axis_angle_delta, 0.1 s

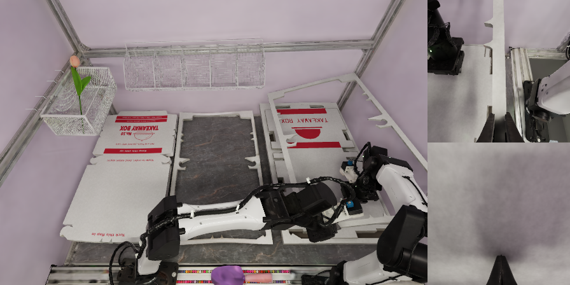R 272 -380 90, 3 2 -100, 8 -100 -2, 0. L 130 -249 232, 6 -81 -58, -99 -10 4, 13. Camera -93 46 876, 60 8 -79, 9 -100 -3

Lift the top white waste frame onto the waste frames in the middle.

right position: -1.0 0.1 -2.4; rotation: 0.11 0.99 0.00 4.7
left position: -0.1 0.6 -4.2; rotation: 0.99 0.13 -0.07 6.6; gripper: 0.0
